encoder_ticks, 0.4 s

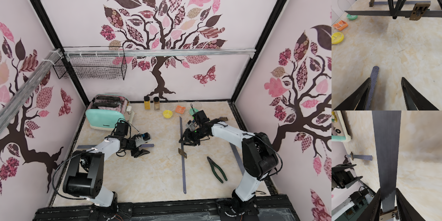R joints 24 101 68 -36 -34 36, 314 -63 96, 5 63 -78, -9 -77 -63, 27. L joints -7 88 45 -22 45 61, 296 148 82, 21 -73 -65, -97 -22 -7, 60. Camera -147 64 889, 67 -3 -74, -3 -100 2
2325,3200,2825,1636,1667,2461,27,1963,3050,2560,1802,2556,2744,60

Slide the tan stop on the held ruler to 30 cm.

2307,3182,2772,1834,1491,2539,0,1900,3018,2480,2092,2672,2512,61
